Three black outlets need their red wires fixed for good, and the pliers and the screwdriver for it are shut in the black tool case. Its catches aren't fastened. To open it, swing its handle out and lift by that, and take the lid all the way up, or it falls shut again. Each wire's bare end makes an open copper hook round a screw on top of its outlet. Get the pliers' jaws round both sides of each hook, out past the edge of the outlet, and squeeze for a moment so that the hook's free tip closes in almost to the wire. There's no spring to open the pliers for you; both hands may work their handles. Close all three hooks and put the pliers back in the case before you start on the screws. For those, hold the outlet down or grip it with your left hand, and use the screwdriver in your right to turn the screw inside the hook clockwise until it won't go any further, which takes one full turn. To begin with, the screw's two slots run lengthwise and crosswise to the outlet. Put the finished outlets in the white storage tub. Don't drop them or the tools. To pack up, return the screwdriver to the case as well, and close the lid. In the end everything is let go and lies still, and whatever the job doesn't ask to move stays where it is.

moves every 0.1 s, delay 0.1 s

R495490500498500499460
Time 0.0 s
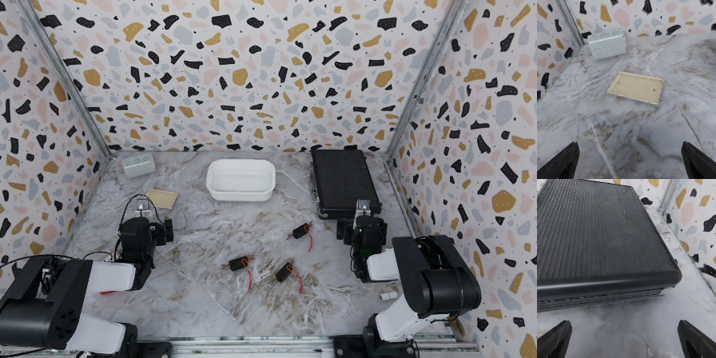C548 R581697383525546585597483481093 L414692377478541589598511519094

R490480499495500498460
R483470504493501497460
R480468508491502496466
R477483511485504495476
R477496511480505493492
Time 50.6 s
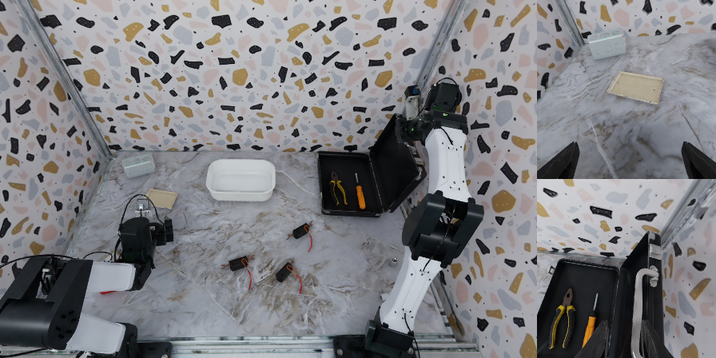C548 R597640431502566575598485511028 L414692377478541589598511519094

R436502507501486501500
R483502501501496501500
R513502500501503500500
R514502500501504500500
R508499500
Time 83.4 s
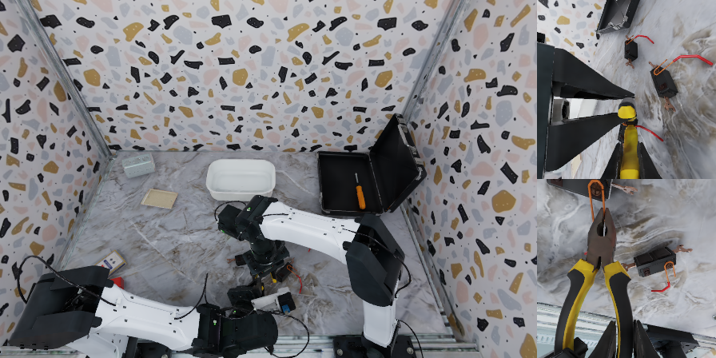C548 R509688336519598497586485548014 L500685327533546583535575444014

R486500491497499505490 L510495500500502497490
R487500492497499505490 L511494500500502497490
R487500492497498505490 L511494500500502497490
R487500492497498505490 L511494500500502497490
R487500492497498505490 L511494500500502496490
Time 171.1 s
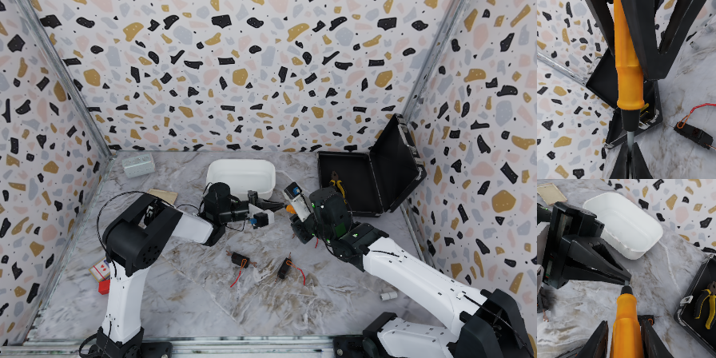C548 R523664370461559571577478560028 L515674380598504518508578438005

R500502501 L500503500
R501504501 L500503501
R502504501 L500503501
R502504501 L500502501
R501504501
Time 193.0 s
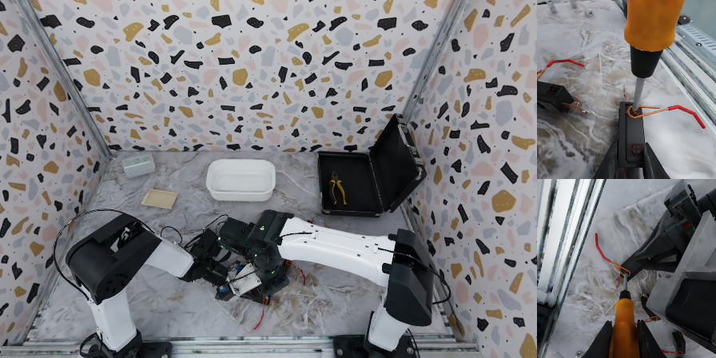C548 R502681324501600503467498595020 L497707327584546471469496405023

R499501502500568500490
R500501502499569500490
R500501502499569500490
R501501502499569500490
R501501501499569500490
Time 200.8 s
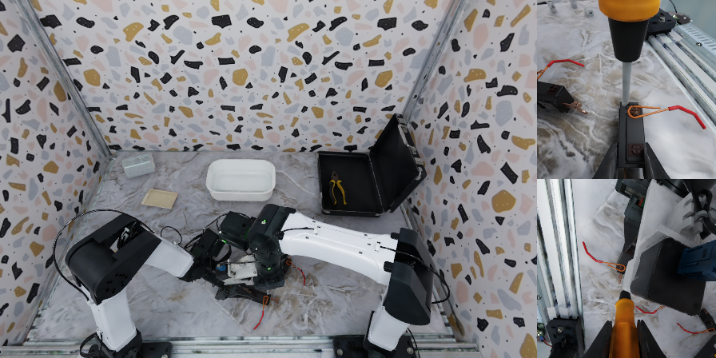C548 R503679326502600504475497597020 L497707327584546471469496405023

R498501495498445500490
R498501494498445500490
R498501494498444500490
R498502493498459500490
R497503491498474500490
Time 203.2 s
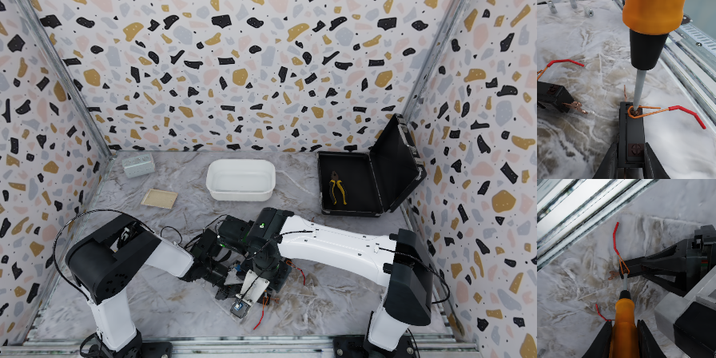C548 R501679322500600502415499553020 L497707327584546471469496405023

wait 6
R501500502
R502500503
R502500503
R501500503
R501500502
R501499502
R501499502
R501499502
hold
hold
hold
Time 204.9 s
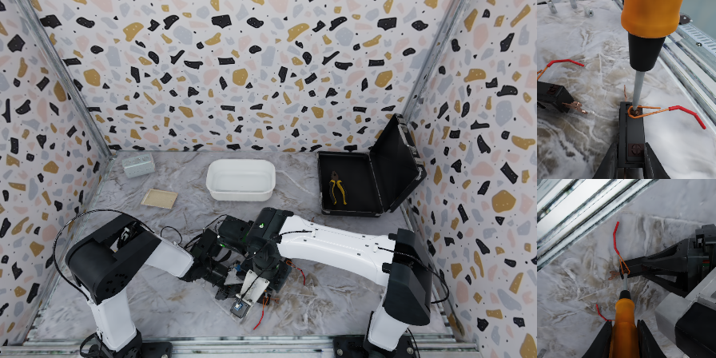C548 R501680322500600502415499553020 L497707327584546471469496405023

hold
R500499499
R499499498
R499499498
R499499498
hold
hold
hold
hold
hold
R499499499
hold
hold
hold
hold
hold
hold
hold
R500500502
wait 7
R499501500
R499503500
R499504501
R500505501
R500506500
R501506500
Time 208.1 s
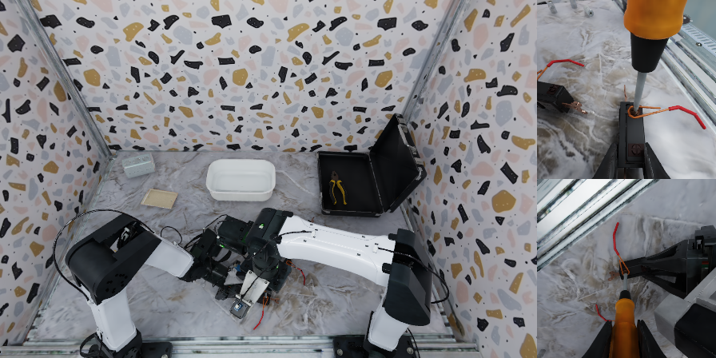C548 R501680322500600502416499554020 L497707327584546471469496405023

R501505500
R501505500
R501504500
R501504500
R501503500
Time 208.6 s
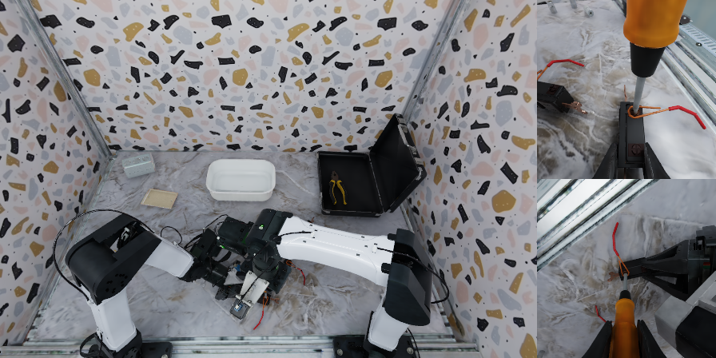C548 R501681322500600502416499554020 L497707327584546471469496405023

R500502500
hold
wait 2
R500501500500516500490
R500501500500532500490
R500501500500546500490
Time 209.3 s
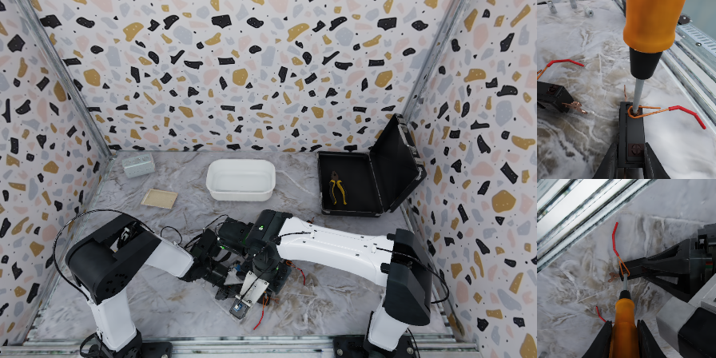C548 R501681323500600502421499561020 L497707327584546471469496405023

R500501501500554500490
R500501501500558500490
R500501501500559500490
R500501501500560500490
R500501501500561500490
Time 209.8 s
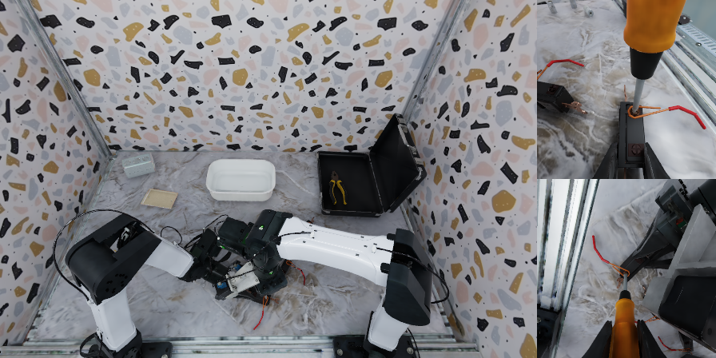C548 R502681324501600503473498596020 L497707327584546471469496405023

R500501501500561500490
R501501501500562500490
R501501502499562500490
R501501501499562500490
R501501501499562500490
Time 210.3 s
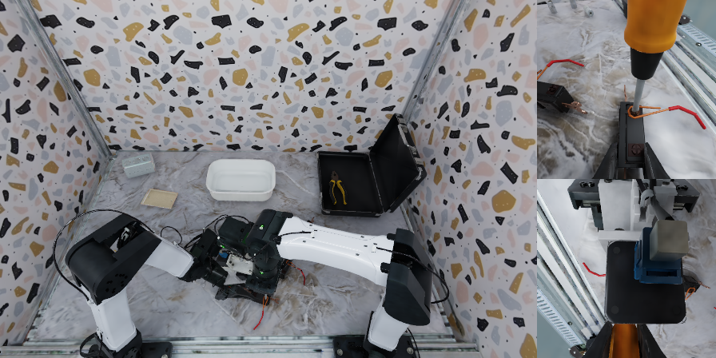C548 R503681325502600502542497591020 L497707327584546471469496405023

R501501501500561500490
R502501501500561500490
R502501500500561500490
R502501500499562500490
R502501500499562500490
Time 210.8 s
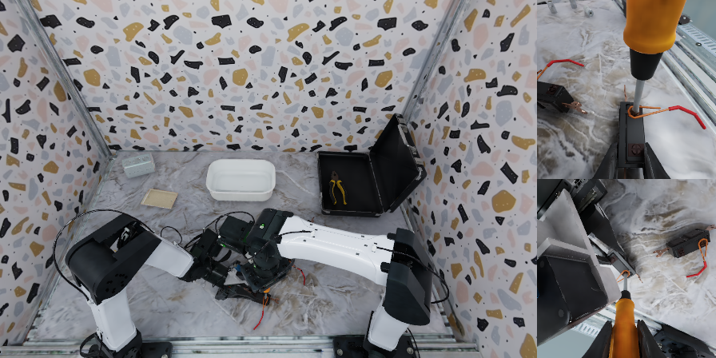C548 R505681325503600501591497542020 L497707327584546471469496405023

R502501500499562500490
R502501499499561500490
R502501499500561500490
R502501499500562500490
R502501498500562500490
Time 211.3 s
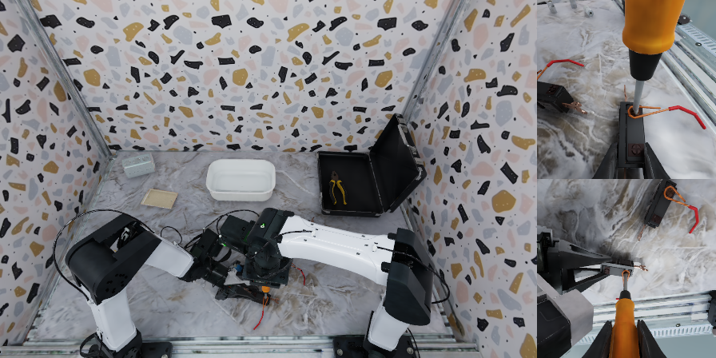C548 R506681324502600499596498472020 L497707327584546471469496405023

R502501498499562500490
R502501498499545500490
R501501498499529500490
R501502498499517500490
R501502499499510500490
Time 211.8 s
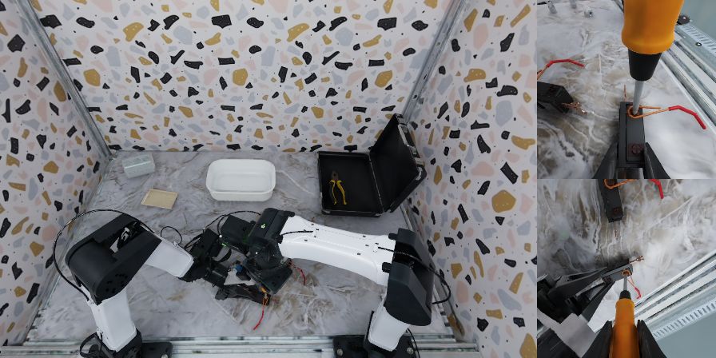C548 R507681323501600499573498431020 L497707327584546471469496405023

R501502499500507500490
R501501499500505500490
R501501499500503500490
hold
hold
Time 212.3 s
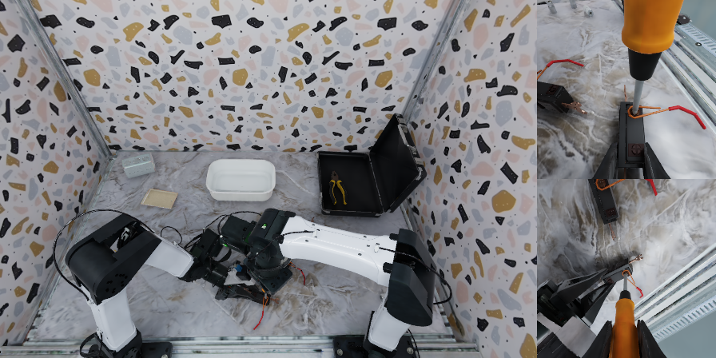C548 R507681323501600499568499427020 L497707327584546471469496405023

hold
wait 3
R501501500499494499490
R500500500499487499490
R500495500500488499490
R500491499499491499490
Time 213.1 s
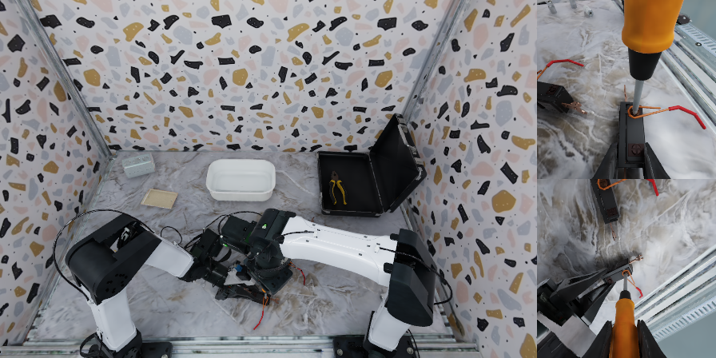C548 R507681323501600499572499431020 L497707327584546471469496405023

R500490499499494499490
R500488500499496499490
R501489501500496499490
R502491503500497500490
R502491503 L500501501
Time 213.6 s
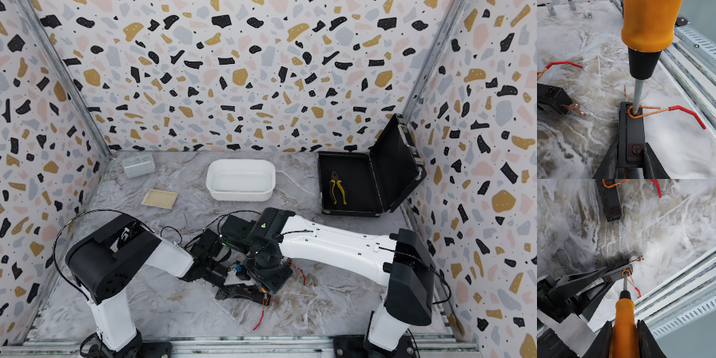C548 R507681323501600498574498433020 L497707327584545470468496405023

R501491502
R501492502 L500501502
R501491502 L499501502
R501491502 L500501502
R501491502
R501492502
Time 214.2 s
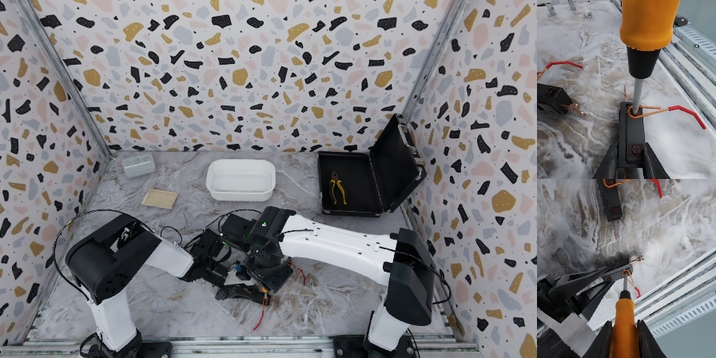C548 R507680323501600497575498434020 L497707327584545470468496405023

R501494502
R500497501
hold
hold
R498500501
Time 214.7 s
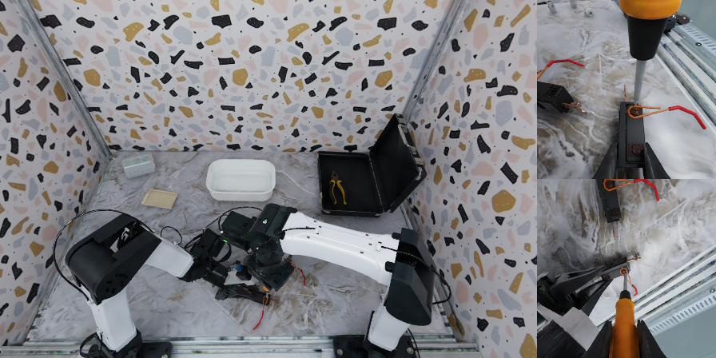C548 R508679323502600497575497434020 L497707327584546471469496405023

R498500501
R498500502
R498500502
R498500501
R498500501
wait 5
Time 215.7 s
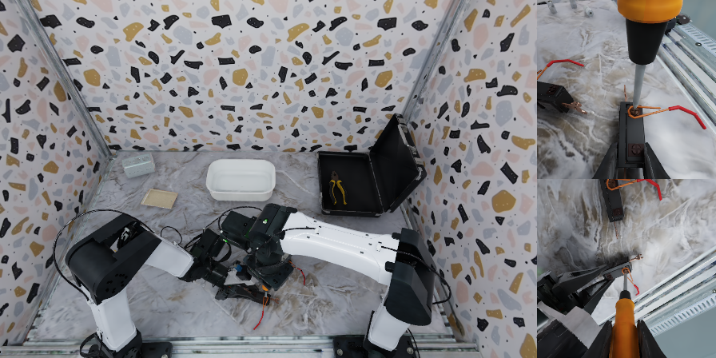C548 R507678323501600498575498434020 L497707327584546471469496405023

R511493495
R522487490
R535485484 L496492505500498500490
R545487479 L493485510500496500490
R545493478498500496490 L491479512500495501490
R545497478498500495490 L492472519500492500490
R545498478498500495490 L495468524500490500490
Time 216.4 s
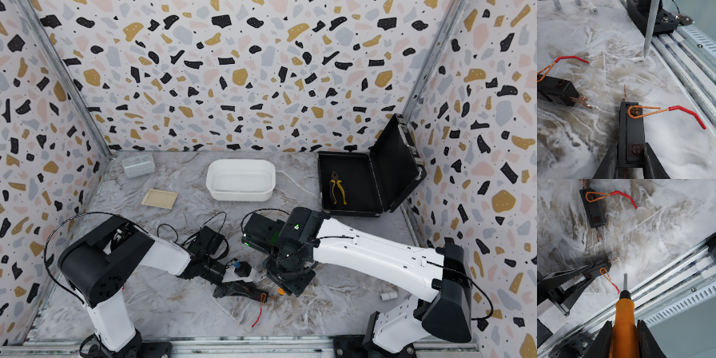C548 R520672317498600500575502434020 L495704330584548474473494404023

R548498477498500496490 L497467526500488501490
R537499483498500496490 L498475519499491501490
R523501489498500496490 L498473522499489502490
R511504494498500495490 L498471527498486503490
R507506496498500495490 L498465533499484503490
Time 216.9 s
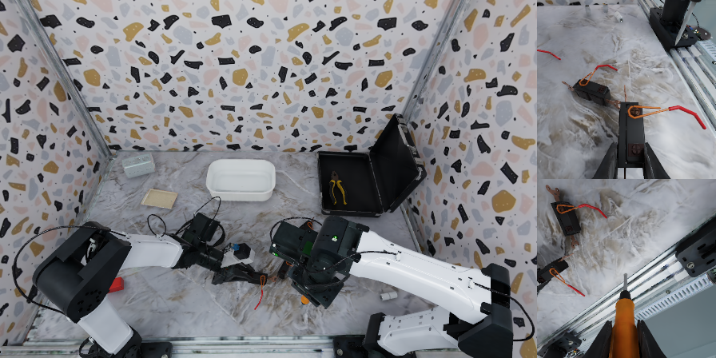C548 R530670312497600500575502434020 L494696338585551484487491401023

R507506497498500495490 L499461537500483502490
R507506497497500496490 L498461537499482502490
R505505497498500496490 L497463535498482503490
R503503498 L496464536498481503490
R501502498 L496463537498480503490
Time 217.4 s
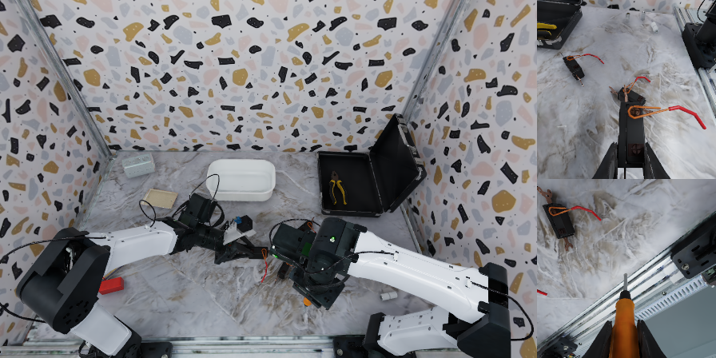C548 R532671312501600499575499434020 L494683352584554501508489401023

L496465536499481503490
L495466539499479504490
L494468542499478504490
L494475537500480503490
L493484540499479504490
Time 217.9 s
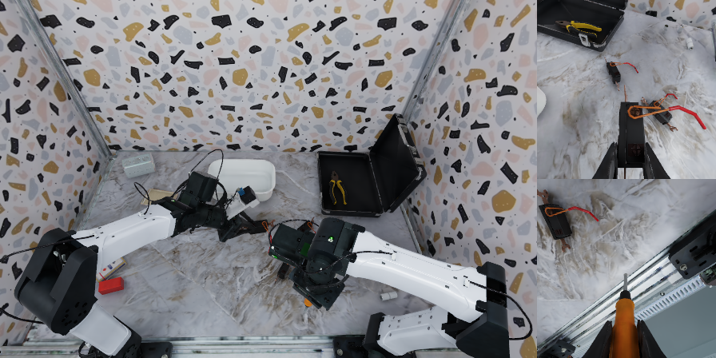C548 R532672312501600498575498434020 L494671366578559519532488406023

L492493544498477505490
L493496538498481504490
L492496542499480504490
L492497545500478504490
L493495540501481503490
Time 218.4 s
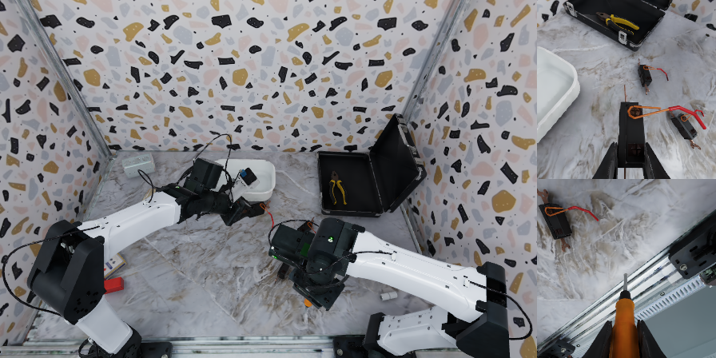C548 R532672312501600498576498434020 L492672378568566533554487417023

L492497543501479503490
L491497546501478503490
L493495541502481502490
L492496543502480503490
L490496545501478504490
